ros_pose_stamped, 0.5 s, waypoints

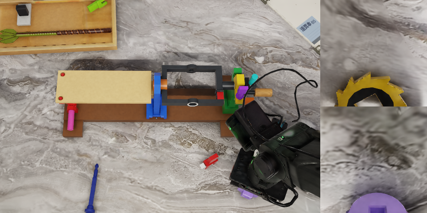R 154 -205 17, -1 0 -100, -40 -92 0, 40. L 310 481 18, 24 4 -97, 21 -98 1, 88. Camera -4 -6 834, 36 -2 -93, 1 -100 3
right_pose: {position: {x: 0.1543, y: -0.2053, z: 0.0169}, orientation: {x: -0.979, y: 0.205, z: 0.005, w: 0.000}}
right_gripper: {position: 0.0396}
left_pose: {position: {x: 0.3096, y: 0.4808, z: 0.0177}, orientation: {x: -0.987, y: -0.104, z: -0.123, w: 0.008}}
left_gripper: {position: 0.0877}

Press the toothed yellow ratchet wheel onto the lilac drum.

right_pose: {position: {x: 0.1543, y: -0.2054, z: 0.0171}, orientation: {x: -0.978, y: 0.206, z: 0.005, w: 0.000}}
right_gripper: {position: 0.0000}
left_pose: {position: {x: 0.3136, y: 0.4833, z: 0.0154}, orientation: {x: -0.986, y: -0.105, z: -0.130, w: 0.011}}
left_gripper: {position: 0.0872}
